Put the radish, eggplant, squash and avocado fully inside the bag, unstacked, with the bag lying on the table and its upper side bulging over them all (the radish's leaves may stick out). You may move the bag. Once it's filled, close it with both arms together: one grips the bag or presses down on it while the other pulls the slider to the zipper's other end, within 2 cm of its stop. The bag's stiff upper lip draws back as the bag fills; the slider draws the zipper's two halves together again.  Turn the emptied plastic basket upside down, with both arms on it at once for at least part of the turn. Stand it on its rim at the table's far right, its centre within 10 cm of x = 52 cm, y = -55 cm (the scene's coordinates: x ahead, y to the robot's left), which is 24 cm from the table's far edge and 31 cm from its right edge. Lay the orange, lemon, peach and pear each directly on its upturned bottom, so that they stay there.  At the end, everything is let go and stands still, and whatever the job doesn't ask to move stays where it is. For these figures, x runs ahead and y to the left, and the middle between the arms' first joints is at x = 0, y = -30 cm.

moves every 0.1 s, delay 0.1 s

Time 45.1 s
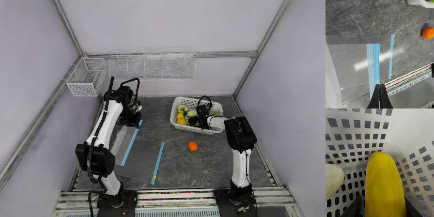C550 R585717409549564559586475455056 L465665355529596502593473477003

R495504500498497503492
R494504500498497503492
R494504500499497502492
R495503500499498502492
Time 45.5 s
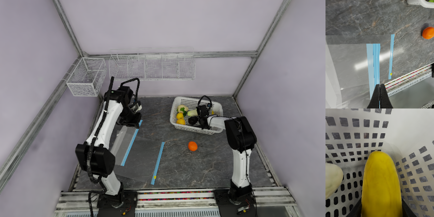C550 R584717409548565559587476456045 L465665355529596502593473477003

R496503499499498501492
R498503498499499501492
R499503498499499501492
R500503498499500500492
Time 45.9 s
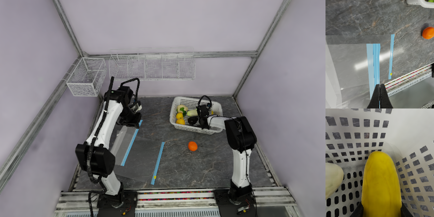C550 R584717409546566559587477457040 L465665355529596502593473477003

R500503497499500500495
R500503497499500500495
R496488493499500500506
R490475490
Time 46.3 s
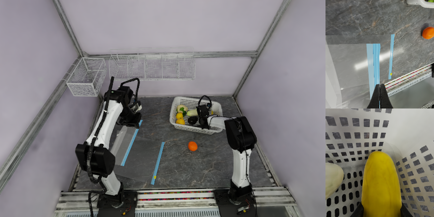C550 R584717410546566560588477457040 L465665355529596502593473477003

R485461486
R481449484
R486451492503502500500
R495458498505503500500
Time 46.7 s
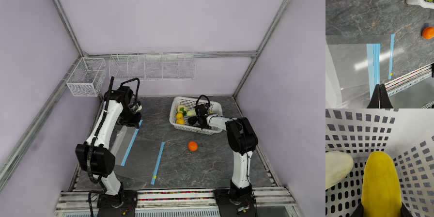C550 R578711405543569557589476462040 L465665355529596502593473477003

R503471500504504499500
R505479499504504498500
R504479501505504498500
R503478503506504499500
